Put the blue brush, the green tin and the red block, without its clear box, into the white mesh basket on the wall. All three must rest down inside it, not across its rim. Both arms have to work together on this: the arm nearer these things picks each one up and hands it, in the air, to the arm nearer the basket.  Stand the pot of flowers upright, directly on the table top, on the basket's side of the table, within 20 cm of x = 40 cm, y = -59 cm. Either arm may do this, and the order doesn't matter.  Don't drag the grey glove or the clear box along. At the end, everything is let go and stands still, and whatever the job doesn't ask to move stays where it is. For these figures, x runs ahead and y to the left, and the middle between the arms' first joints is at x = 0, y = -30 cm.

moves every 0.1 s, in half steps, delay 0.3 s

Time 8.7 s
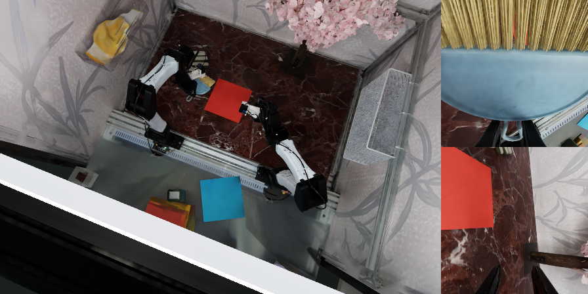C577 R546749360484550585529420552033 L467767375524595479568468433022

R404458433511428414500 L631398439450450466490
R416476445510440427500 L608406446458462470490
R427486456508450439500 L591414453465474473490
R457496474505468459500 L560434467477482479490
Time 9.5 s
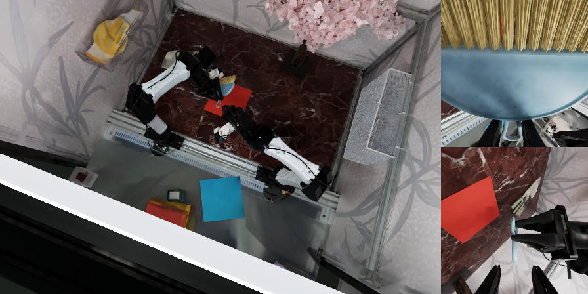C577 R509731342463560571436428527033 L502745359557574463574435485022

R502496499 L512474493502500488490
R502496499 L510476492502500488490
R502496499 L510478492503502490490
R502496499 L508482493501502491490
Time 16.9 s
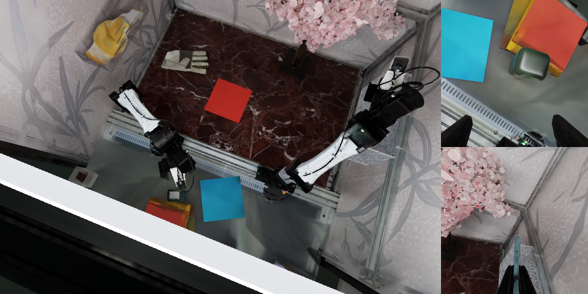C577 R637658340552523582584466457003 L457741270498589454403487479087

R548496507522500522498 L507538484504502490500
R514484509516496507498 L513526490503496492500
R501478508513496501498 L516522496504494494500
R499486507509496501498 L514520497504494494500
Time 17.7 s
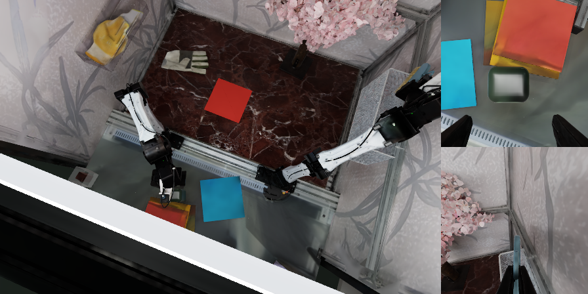C577 R659660339556522580582500442003 L450747261498588453400498500087

R507502506 L508510499
R509502505 L506504498
R507500501
R504498500
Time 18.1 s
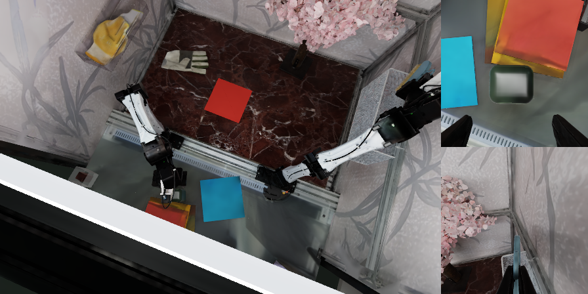C577 R658657339555520581582500443003 L451749261500589455400499499087

hold
hold
hold
hold
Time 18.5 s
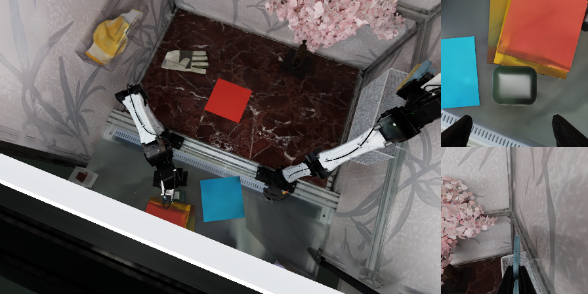C577 R659658340555520581583501444003 L452749261501589455400501498087

hold
R500506500497500499498 L501500491496500501500
R504514499496500500498 L503502481493502499500
R514538497489500504498 L503516469493504499500
R522556496482502509498 L503528458493506499500
R522572500477502513498 L501540454493504499500
R523592508473502519498 L504546455493502499500
R522604511468502523498 L502546462494502500500
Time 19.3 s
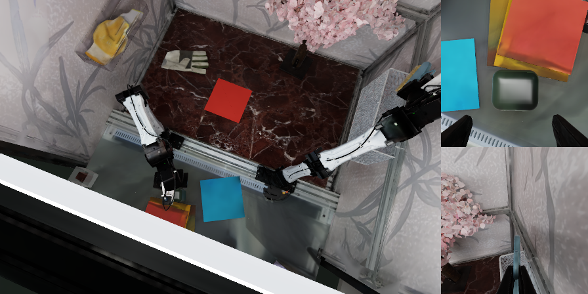C577 R661660340555522581582501443003 L452751259501589454400501499087

R518608512467502524498 L502546467496500500500
R515610511466502522498 L499534477497500499500
R510608513468500522498 L498522484498500501500
R506604515468498522498 L504506488
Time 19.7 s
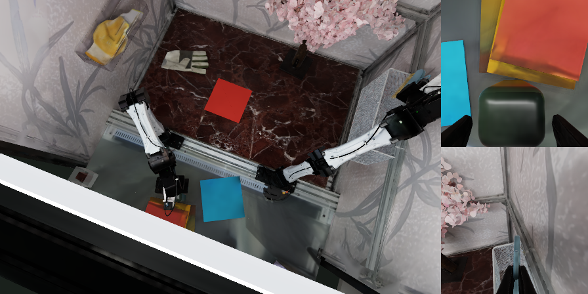C577 R665668340554531578582501443003 L451759255499589455400500501087

R509606516468498522498 L505500491
R512604519469500519498 L504498494
R507590517474500515498 L503498497
R503568512478500511498
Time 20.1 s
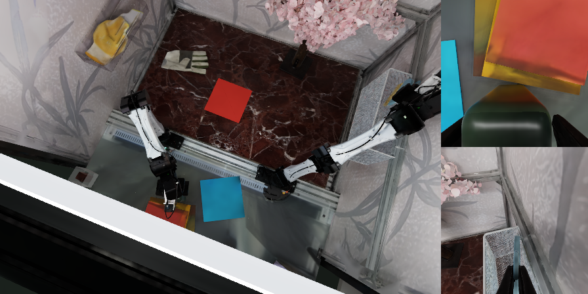C577 R668681342551545573581501442003 L450765252498590456400499501087

R499560509482498509498
R497556508485498510498
R492554507487498510498
R493544509488498509498
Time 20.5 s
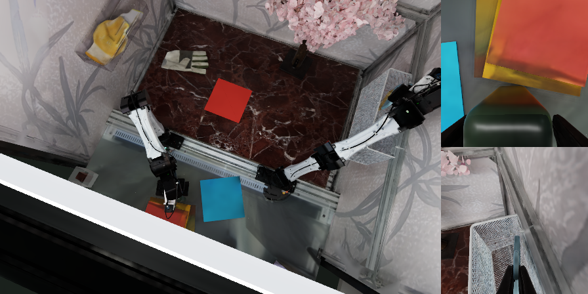C577 R672694345548557567581500442003 L451765252499589455400499501087

R492536507490496506498
R492524507493496503498
R490528508491496504498
R490534508491496506498
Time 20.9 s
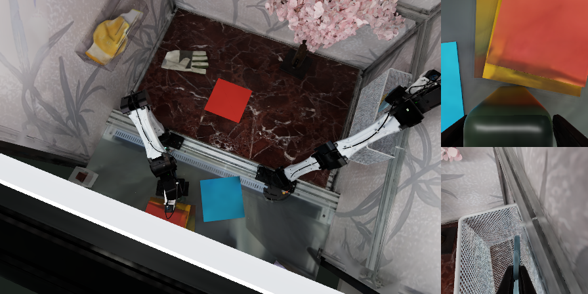C577 R672701346545562564581502441003 L451765252499589455400499501087

R490530506491496506498
R490524506493498505498 L500498500500500500460
R489514504494498502498 L500498500500500500460
R489514504494498502498 L500498500500500500460
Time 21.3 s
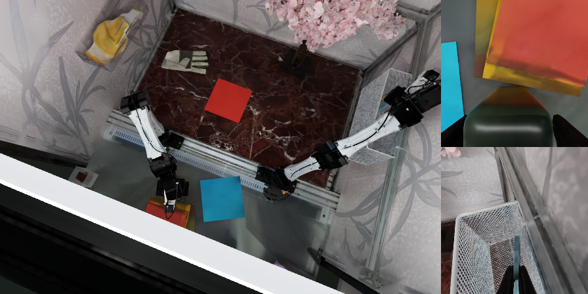C577 R672702346544563564581502442003 L451765252499589455400499501087

R489512504494498502498 L498500501500502500460
R489512504494498502498 L498500501500502500460
R490508502 L500500500500502500460
R491508499
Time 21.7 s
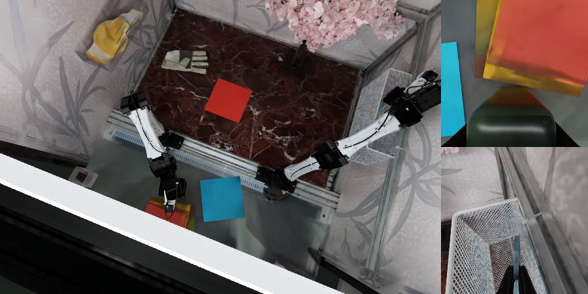C577 R672704346544564563581502442003 L451765252499589455400499501064

R494506496
R494504496
R494500496
R495498498
